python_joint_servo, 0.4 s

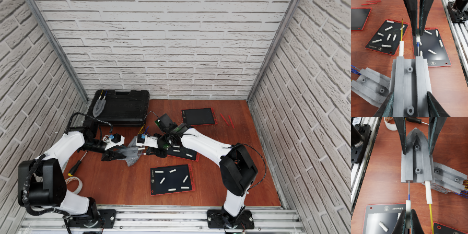R joints 45 101 79 -37 -33 -41, 249 63 168, -7 69 -72, 100 8 -1, 5. L joints 5 86 57 -61 54 89, 255 185 155, 5 -81 -58, -100 -8 1, 42. Camera -134 -58 910, 63 0 -78, 0 -100 1
right.servo_j([0.777, 1.758, 1.381, -0.638, -0.571, -0.716])
right.gripper.move(0.005)
left.servo_j([0.083, 1.497, 0.999, -1.064, 0.945, 1.554])
left.gripper.move(0.042)

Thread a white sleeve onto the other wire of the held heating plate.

right.servo_j([0.817, 1.804, 1.426, -0.604, -0.547, -0.663])
right.gripper.move(0.000)
left.gripper.move(0.000)
